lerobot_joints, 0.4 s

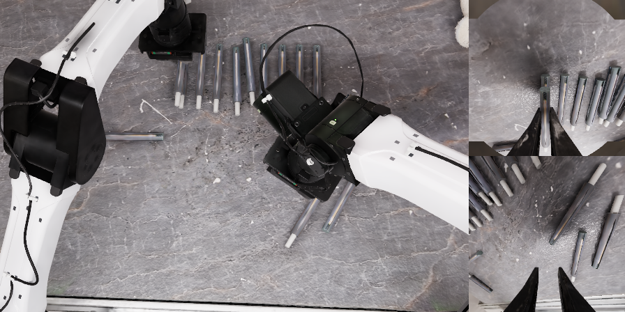R joints 42 97 63 -45 0 76, 248 -79 72, 14 13 -98, -55 -82 -18, 29. L joints -23 147 133 -72 2 -20, 468 94 39, 5 -6 -100, -7 -100 6, 13. Camera 6 13 838, 33 -1 -94, -2 -100 0
{"right_j1.pos": 42.3, "right_j2.pos": 97.1, "right_j3.pos": 62.8, "right_j4.pos": -44.7, "right_j5.pos": -0.2, "right_j6.pos": 76.2, "right_grip.pos": 31, "left_j1.pos": -23.5, "left_j2.pos": 147.3, "left_j3.pos": 133.5, "left_j4.pos": -72.5, "left_j5.pos": 1.8, "left_j6.pos": -19.7, "left_grip.pos": 14}

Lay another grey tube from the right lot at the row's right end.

{"right_j1.pos": 42.0, "right_j2.pos": 97.5, "right_j3.pos": 60.1, "right_j4.pos": -52.5, "right_j5.pos": -0.1, "right_j6.pos": 75.8, "right_grip.pos": 31, "left_j1.pos": -21.9, "left_j2.pos": 147.4, "left_j3.pos": 133.2, "left_j4.pos": -72.0, "left_j5.pos": -2.2, "left_j6.pos": -18.4, "left_grip.pos": 0}
